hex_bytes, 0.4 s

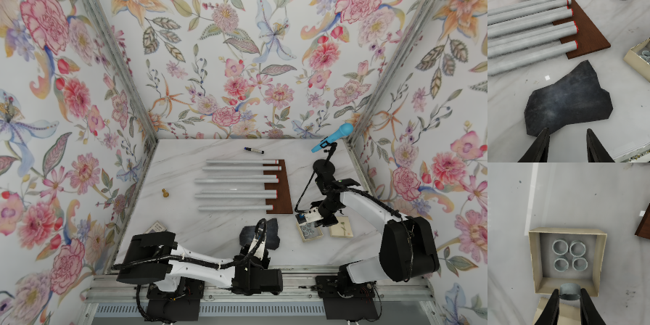R 294 818 354, -13 99 -6, -25 2 97, 20. L 52 793 253, 24 59 78, 95 5 -32, 37. Camera 887, 0 77 63, 100 0 0

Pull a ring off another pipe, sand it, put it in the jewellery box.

7C680F9127F87FB7FEFFF98B6CF9D26CA7E79BAA93
